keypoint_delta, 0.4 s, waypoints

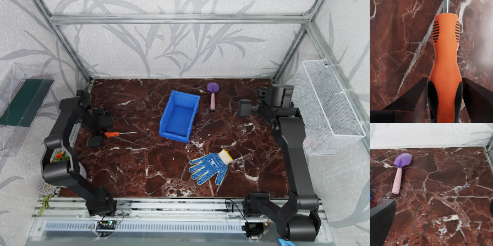R 279 616 430, 3 64 77, 100 0 -4, 86. L -381 799 394, 14 99 2, 14 0 -99, 26. Camera 908, -1 87 49, 100 1 0

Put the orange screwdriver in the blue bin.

R500500500500500500500500500 L624438521494502542493500489
